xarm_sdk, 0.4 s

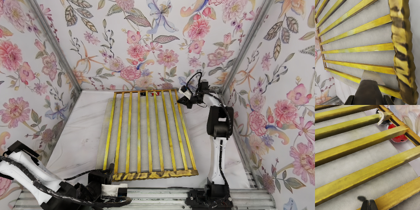R 557 -200 98, 31 81 -50, 93 -36 0, 0. L 54 144 199, 69 -28 -66, -67 9 -74, 33. Camera -126 -41 842, 66 -1 -75, 0 -100 1
right.set_servo_cartesian([557.3, -199.6, 98.0, 179.9, -60.0, 69.1])
right.set_gripper_position(0)
left.set_servo_cartesian([54.4, 144.0, 199.1, -132.0, -7.1, -105.3])
left.set_gripper_position(309)

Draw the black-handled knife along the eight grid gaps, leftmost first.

right.set_servo_cartesian([555.2, -201.2, 80.6, 181.7, -56.9, 66.7])
left.set_servo_cartesian([67.8, 153.1, 223.6, -135.0, -11.2, -98.6])
left.set_gripper_position(0)
